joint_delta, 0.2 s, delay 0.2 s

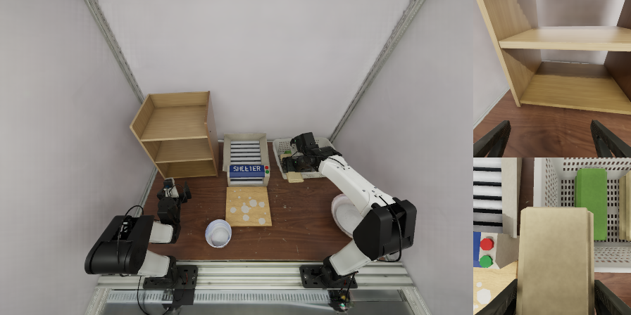R joints 14 97 85 -49 5 10, 415 -216 176, 48 4 -88, 5 -100 -2, 70. L joints 0 89 9 70 -12 0, 354 344 111, 96 22 -17, 22 -98 -3, 90. Camera -42 39 795, 64 1 -77, 0 -100 -1

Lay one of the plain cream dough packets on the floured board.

R624436444480589638493
